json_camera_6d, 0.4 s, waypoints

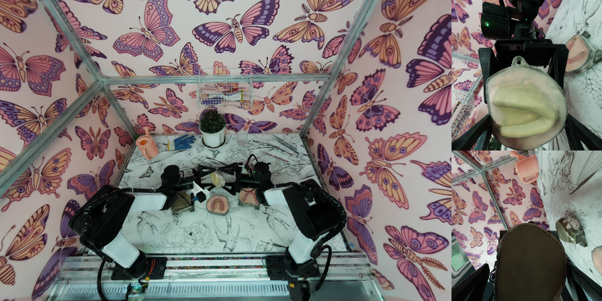R -18 123 729, -98 -9 19, 2 85 52, 95. L -57 126 735, 95 -15 26, 0 87 50, 88. Camera 798, -1 -64 -77
{"right": {"position": [-0.018, 0.123, 0.729], "rotation": [0.205, -0.512, 0.834, 0.019, 0.854, 0.520], "gripper": 0.095}, "left": {"position": [-0.057, 0.126, 0.735], "rotation": [0.304, 0.478, -0.824, -0.001, 0.865, 0.502], "gripper": 0.088}}

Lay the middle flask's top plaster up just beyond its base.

{"right": {"position": [-0.002, 0.116, 0.742], "rotation": [0.230, -0.498, 0.837, 0.020, 0.862, 0.507], "gripper": 0.095}, "left": {"position": [-0.078, 0.128, 0.733], "rotation": [0.436, 0.344, -0.832, -0.147, 0.939, 0.311], "gripper": 0.060}}
